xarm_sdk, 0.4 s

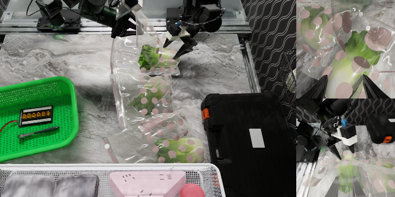R 206 89 208, 1 88 -47, 100 -3 -2, 23. L 209 210 91, 42 -64 -64, -82 -57 3, 63. Camera 677 113 716, -38 0 -92, 1 100 0
right.set_servo_cartesian([206.2, 88.8, 208.0, -177.1, -61.9, 85.8])
right.set_gripper_position(208)
left.set_servo_cartesian([209.0, 209.8, 91.3, 177.3, -50.2, -53.2])
left.set_gripper_position(572)

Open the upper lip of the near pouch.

right.set_servo_cartesian([203.3, 141.4, 233.2, -179.8, -64.1, 89.6])
right.set_gripper_position(217)
left.set_servo_cartesian([201.3, 214.4, 80.6, 175.6, -46.8, -50.8])
left.set_gripper_position(573)
